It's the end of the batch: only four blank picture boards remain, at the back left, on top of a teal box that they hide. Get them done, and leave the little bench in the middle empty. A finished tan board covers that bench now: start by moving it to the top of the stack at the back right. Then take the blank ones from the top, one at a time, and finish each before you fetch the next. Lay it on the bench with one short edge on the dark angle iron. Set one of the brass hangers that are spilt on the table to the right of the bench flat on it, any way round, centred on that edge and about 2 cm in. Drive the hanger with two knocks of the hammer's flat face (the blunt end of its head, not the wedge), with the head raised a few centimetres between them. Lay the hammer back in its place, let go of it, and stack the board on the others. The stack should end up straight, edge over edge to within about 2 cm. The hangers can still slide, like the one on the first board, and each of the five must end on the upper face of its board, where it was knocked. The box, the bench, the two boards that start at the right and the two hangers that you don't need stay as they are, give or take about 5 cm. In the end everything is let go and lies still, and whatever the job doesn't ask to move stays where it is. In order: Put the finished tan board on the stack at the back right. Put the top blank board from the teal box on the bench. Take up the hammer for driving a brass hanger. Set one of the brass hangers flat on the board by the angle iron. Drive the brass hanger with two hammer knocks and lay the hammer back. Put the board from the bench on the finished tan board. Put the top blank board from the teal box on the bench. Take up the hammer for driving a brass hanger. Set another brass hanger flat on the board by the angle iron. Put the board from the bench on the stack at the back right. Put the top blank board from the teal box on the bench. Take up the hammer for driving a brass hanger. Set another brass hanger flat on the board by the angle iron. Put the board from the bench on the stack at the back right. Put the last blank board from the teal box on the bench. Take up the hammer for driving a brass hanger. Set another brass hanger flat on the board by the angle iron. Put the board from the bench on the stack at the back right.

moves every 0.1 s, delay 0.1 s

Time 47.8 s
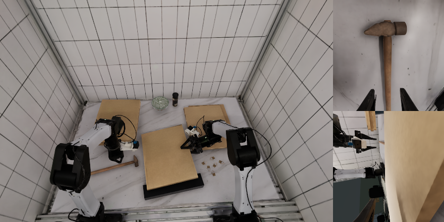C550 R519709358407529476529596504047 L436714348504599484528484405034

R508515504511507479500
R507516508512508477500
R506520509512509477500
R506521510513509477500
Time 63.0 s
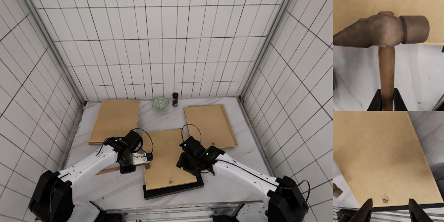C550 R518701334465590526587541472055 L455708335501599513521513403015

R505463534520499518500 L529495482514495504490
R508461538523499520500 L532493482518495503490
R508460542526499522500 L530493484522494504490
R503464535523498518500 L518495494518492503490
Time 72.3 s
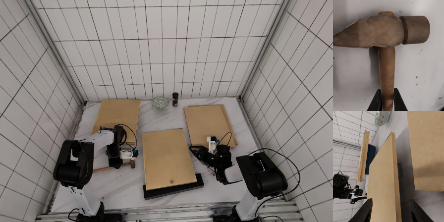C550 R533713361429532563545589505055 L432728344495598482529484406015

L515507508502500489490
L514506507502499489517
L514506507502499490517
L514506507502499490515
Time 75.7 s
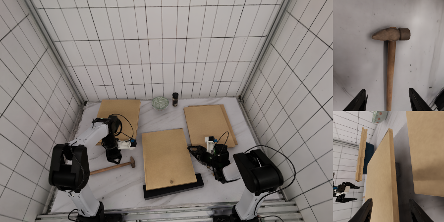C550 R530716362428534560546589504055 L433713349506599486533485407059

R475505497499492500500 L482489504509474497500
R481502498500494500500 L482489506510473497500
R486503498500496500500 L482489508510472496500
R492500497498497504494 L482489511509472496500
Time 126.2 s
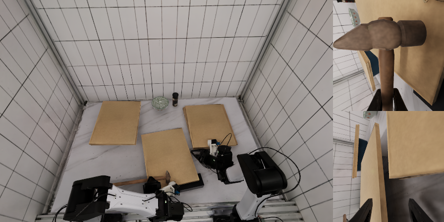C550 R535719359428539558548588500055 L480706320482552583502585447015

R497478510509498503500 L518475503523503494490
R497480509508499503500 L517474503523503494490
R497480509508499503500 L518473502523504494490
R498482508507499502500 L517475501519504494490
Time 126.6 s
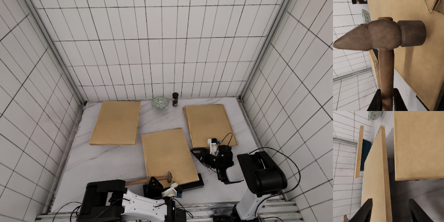C550 R535717360427536559546589503055 L482706320481539590500592460015

R498486507505499501500 L515477501515505494490
R499489506504500501500 L512478502511505494490
R500491505503500500500 L513479502509505494490
R500495502 L513481502508504495490
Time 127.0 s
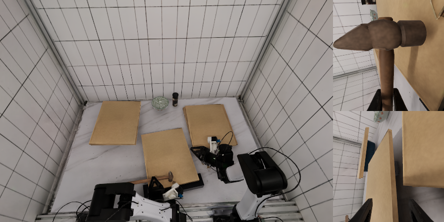C550 R534714361426532560545589507055 L483704320481532593500594467015

R500497501 L513482501508504495490
L512484501507504495490
R500503499 L508489501506504497490
R500503499 L504494501504503499490
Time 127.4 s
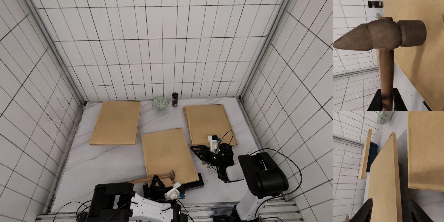C550 R534713362426531560545589509055 L486700320485528595504596472015

R500503499 L502497501
R500503499
hold
hold
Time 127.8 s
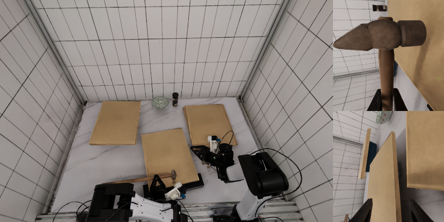C550 R534713361426532560545589508055 L486699321487526596504597475015

hold
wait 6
L500504500
L501507500
L500522500
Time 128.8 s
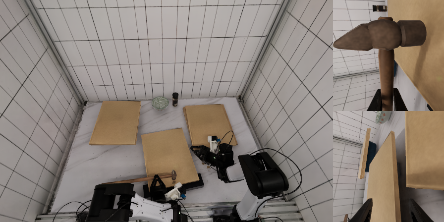C550 R534713361427532560545589508055 L487700321487526596504597475015

L499536500
L497548499
L499541499
L503502500
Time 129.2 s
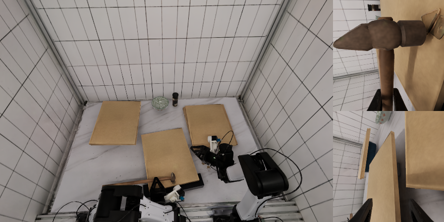C550 R534713361427532560545589508055 L486708321487525596501597475015

L504468500498498497490
L503461500497498499490
L502457500498498498490
L499479500
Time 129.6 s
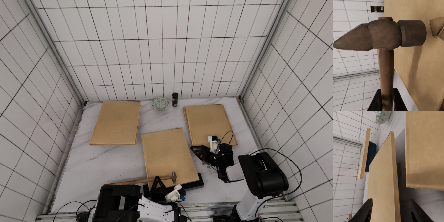C550 R534713361427532560545589508055 L488701321488525596506597476015

L496501500498498503490
L496522500498498503490
L495537499498498502490
L495550499498498502490
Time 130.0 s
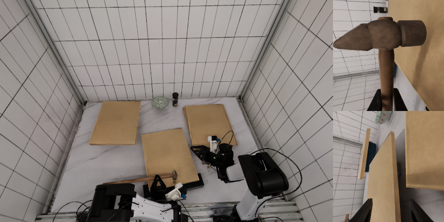C550 R534713361427532560545589508055 L487701321488525596504597476015

L496544499
L500505499498498497490
L502470500497498496490
L498463501491497497490
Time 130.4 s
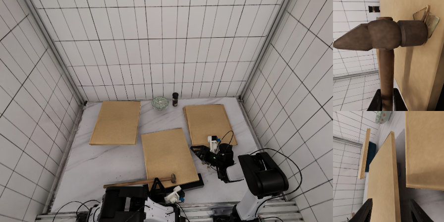C550 R534713361427532560545589508055 L486709321487524596501597476016

L495459502487497496490
L489475505481497496490
L485494506476497498490
L483510507472497499490
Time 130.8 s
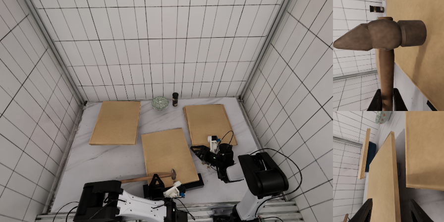C550 R534713361427532560545589508055 L485697321488534593509594466016

L485516505470498498490
L489516504469499496490
L491515503469500494490
L493513502469500493490
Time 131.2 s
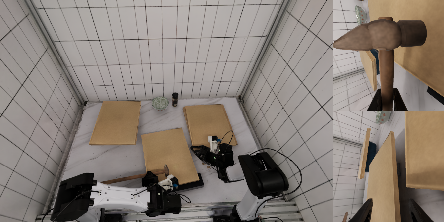C550 R534713361427532560545589508055 L478699324485557580512582444015

L494513501469501492490
L495513500469501491490
L496512499469501490490
L494512501469502490490
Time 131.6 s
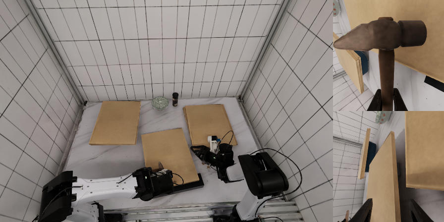C550 R534713361427532560545589508055 L471702326484578561518563424015

L493511502470502489490
L488510507472503488490
L485509511474503487490
L492506509480505488490
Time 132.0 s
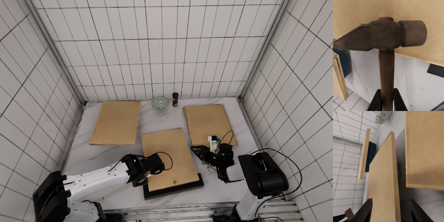C550 R534713361427532560545589508055 L463706330485592537525539412015

L491507510484506489490
L490507512485507489490
L483509517485505488490
L490507514489505490490
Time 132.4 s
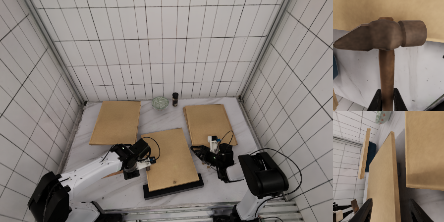C550 R534713361427532560545589508055 L453708333488597520528523407015

L492508515490506490490
L493508518490507488490
L485508525488504487490
L490503525492504488490
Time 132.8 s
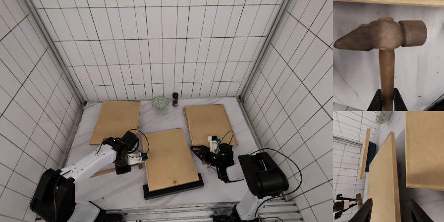C550 R534713361427532560545589508055 L443712337490599508530511405015

L497509525491505487490
L498516523488506486490
L500518520488504487490
L505524516488503487490
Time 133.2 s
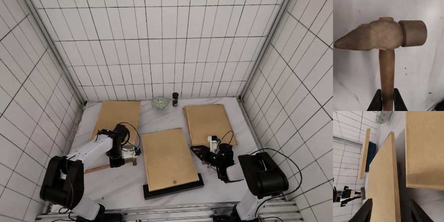C550 R534713361427532560545589508055 L434718344493599493531496405015

L514528511489503486490
L519526510492502486490
L518522509496501488490
L516512510501500488490
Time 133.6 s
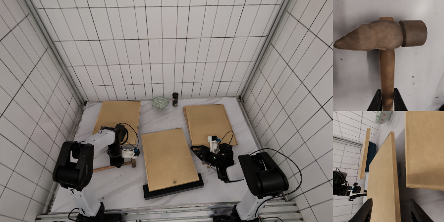C550 R534713361427532560545589508055 L434727344494598482528484405015

L515508510502500489490
L514507506501499489490
L513506503499499490490
L512506502499499490517
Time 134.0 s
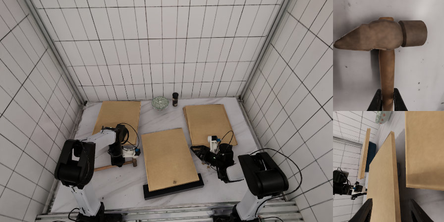C550 R534713361427532560545589508055 L435727346496599485528486405015

L512505501499499490517
L512506501499499491515
L511505500498499491500
L509505499498499492500
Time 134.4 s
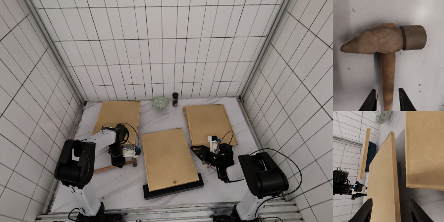C550 R534713361427532560545589508055 L436728347499599485528486405031

L507504499498499494500
L506498500499500496500
L504494500
L502483502
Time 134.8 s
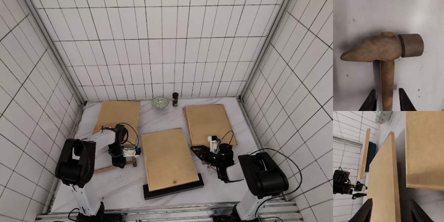C550 R534713361427532560545589508055 L437729347503599484528484405031

L500474504
L499462507
L498454507
L497457503
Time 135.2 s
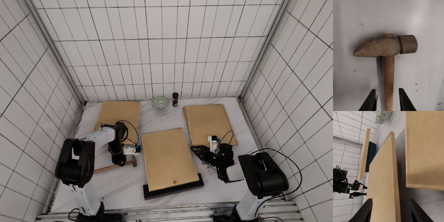C550 R534713362427532560545589508055 L438724349504598483527483405031

L497462500
L498474496
L498482496
L499485498
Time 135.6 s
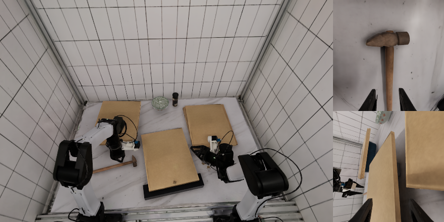C550 R534713362427532560545589508055 L437717349504598482527482406031

L499486500
L499486502
L500486502
L499488503
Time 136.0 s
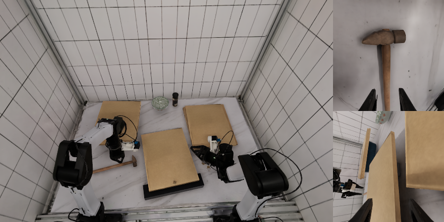C550 R534713362427532560545589508055 L437716349504598482527481406031

L499492501
L499497500
hold
hold
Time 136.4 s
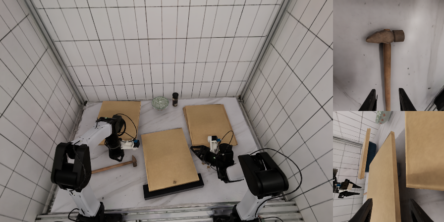C550 R534713362427532560545589508055 L437713349504599484527483405031

hold
hold
R494503500499498500500 L497500501501497500529
R489507500499497500500 L495500501502495500529
R481509499498494500500 L489497502504488499516
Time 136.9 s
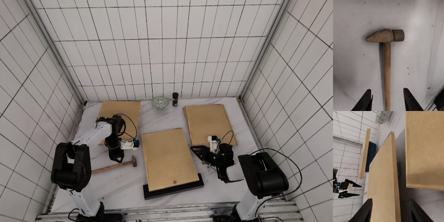C550 R534713362427532560545589508055 L437713349504599484528483405051

R474512497497492500500 L485495502507482498500
R473510496497492500500 L482494502508477497500
R474509496498492500500 L482493503509475497500
R481508497498494500500 L483493506509474496500
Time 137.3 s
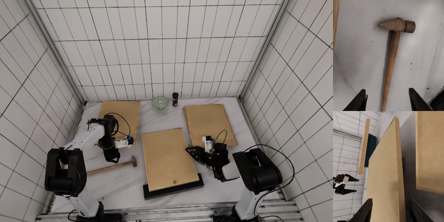C550 R527716360422533553545589510055 L431710349507599491543489411059

R486507498498496500500 L484493507509473495500
R492502499497498504494 L484492509509473494500
R496498499497499508494 L484492511509473494500
R498492499495499515485 L484491515509473493500
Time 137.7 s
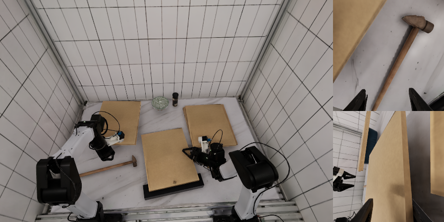C550 R523717360420533550544589511052 L423706351511599503565495424059

R499486499493498521488 L484492517509473493500
R498479497494497525479 L484492522509474492500
R497473497496496526485 L484490526510474492500
R495474496499496520482 L483488533511474492500
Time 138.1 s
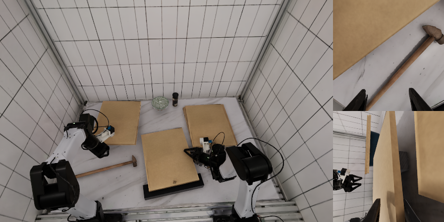C550 R524717361417525550530595501028 L417703354513598513583496444059

R494477496502496513489 L482487540512473492500
R495481496503496508491 L482489547513473491500
R497487497503497505500 L482494551512474491500
R497491497502498504500 L489500540508481492500
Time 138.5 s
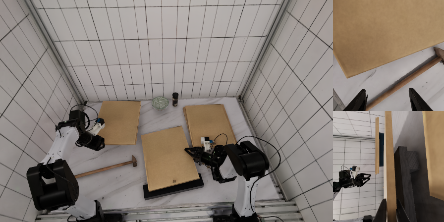C550 R524713361414516549518598500012 L409698364514595527595494470059

R497492496502497503500 L489501542508482493500
R498493497502498502500 L488500546509482493500
R498496497502498501500 L487500546509483493500
R498497498501498501495 L486502550510483493500
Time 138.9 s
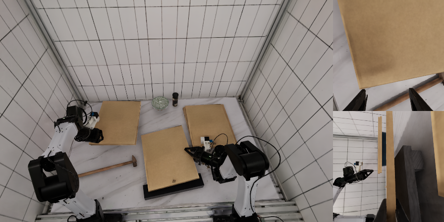C550 R524712361414514548516599501012 L406698372514593534598491484059

R499499499501499500495 L487503552509483493500
L487504557510483493500
L490503545508487494500
R500495501501500501490 L491505544508488494500
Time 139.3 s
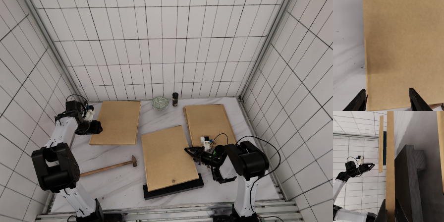C550 R524711360413513548516599502010 L402699386513590542599485500059

R500489502503499502490 L490505546508488494500
R501485503504499502490 L488506554509487494500
R502472506505498504490 L489508550508488495500
R503460509507498505490 L492508543507489496500
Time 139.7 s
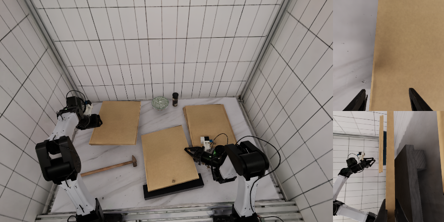C550 R524711360413513548516599502010 L398700397512587547598481510059

R508452514507498506490 L496509530506493497500
R511445520508499506490 L499511522505495498500
R520450526507501506490 L500514515504497499500
R527460528504502504490 L502517513504498500500
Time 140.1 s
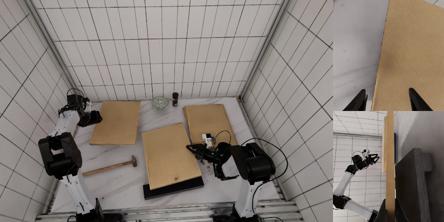C550 R527703364412509547513599504010 L397700402511585551596478516059

R534473528501503503490 L502521511
R537480528499503502490 L503524509
R530481523500502501490 L503520509
R529483523501502501490 L503519510
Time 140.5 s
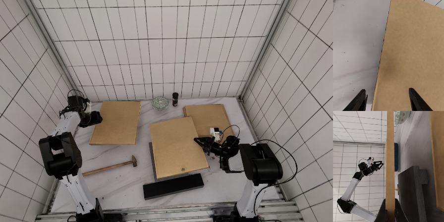C550 R539701372415509552511599501010 L397703402511585552596478516059

R530486523501501500490 L503518509
R528487522501501500490 L503518509
R532490524 L503518508
R535492525500502500490 L504517507
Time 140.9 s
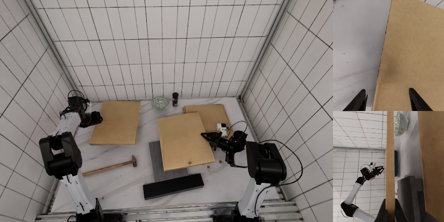C550 R548699378417509554512599502010 L397703403511584553596478516059

R531493522 L503517507
R533492523500502500490 L504516507
R533490524500502500490 L503514506
R530490522 L502508505
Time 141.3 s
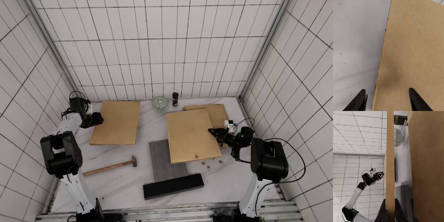C550 R559700385419510558512599501010 L398707404511585552596477516059

R533490523499501501490 L500501504
R534491523499502501490 L498497503
R531491521 L499498501
R532492523499501500490
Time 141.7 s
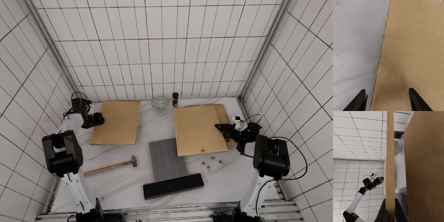C550 R569700392422510561513599501010 L398708405510584553596478516059

R531491523
R527491520499499500490
R523492518499498500490
R517493514498497500490
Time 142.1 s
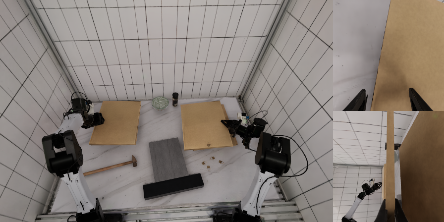C550 R580701400424511565516599501010 L398708405510584553596478516059

R513493513498496500490
R510492510498496500490
R508490507499496501490
R506489506499496501490
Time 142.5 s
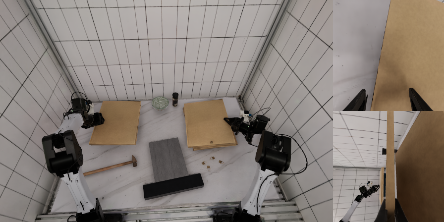C550 R584702404425514565518598500010 L398708405510584553596478516059

R505489505499496501490
R505488505499495501490
R506487505500496501490
R506487505500496501490
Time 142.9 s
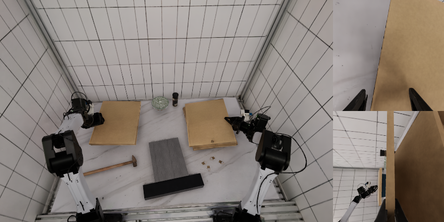C550 R585703406425515564520598500010 L398708405510584553596478516059

R504486502499496502490
R501485501499496503490
R499484499499496503490
R499484499500496503490
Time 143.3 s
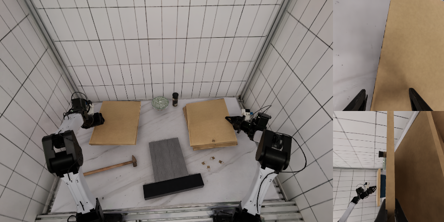C550 R587704407425517564521598500010 L398708405510584553596478516059

R499484499500496503490
R499483500500496503490
R499484499501496503490
R498487498501496503490
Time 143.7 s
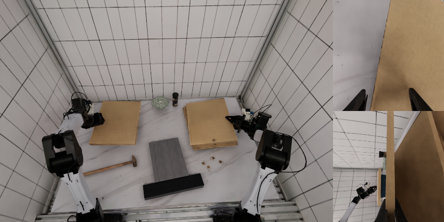C550 R587703408425516564521598500010 L398708405510584553596478516059

R498492497500497503490
R498494497
R499495499
R500496500
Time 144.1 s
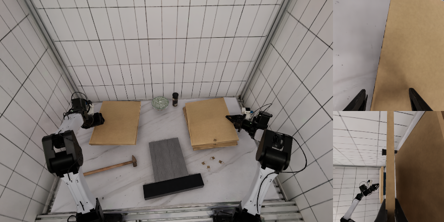C550 R587701407422514561518598500010 L398708405510584553596478516059

R500496501
R501497501
R501497501
R501497501
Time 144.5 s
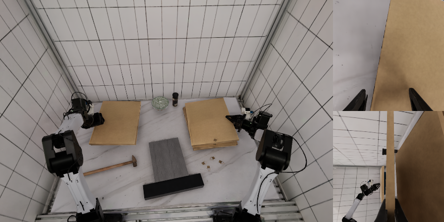C550 R587701407422514561517598500010 L398708405510584553596478516059

R500497501
R500497501
R501497501
R501497501
R501497501
R500498501
R500498501
R501500501
R501503501501501499490
R502509502
R502515502501502499490
R502521502
R502529501
R501534500497502501490
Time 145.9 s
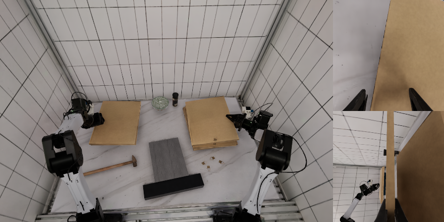C550 R587699408422513562519598504010 L398708405510584553596478516059

R500538499495502501490
R500538498494502502506
R500535497494502502500
R500532497494502502500
